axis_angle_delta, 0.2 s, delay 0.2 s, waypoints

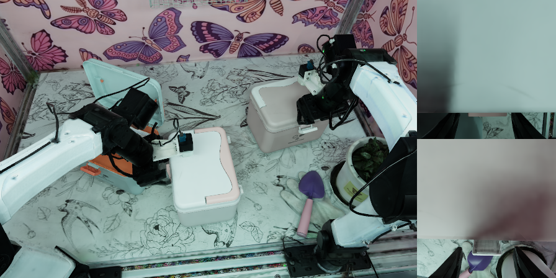R 319 -313 169, 25 7 -97, 22 -98 -1, 57. L 219 77 138, 1 -41 -91, -100 -6 2, 60. Camera -128 5 782, 55 -6 -83, -10 -99 0

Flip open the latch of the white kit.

right position: -0.3 -0.1 -2.5; rotation: -0.28 0.91 -0.29 3.5; gripper: 5.6
left position: -0.1 0.1 -1.1; rotation: 0.91 -0.20 0.36 2.1; gripper: 6.0
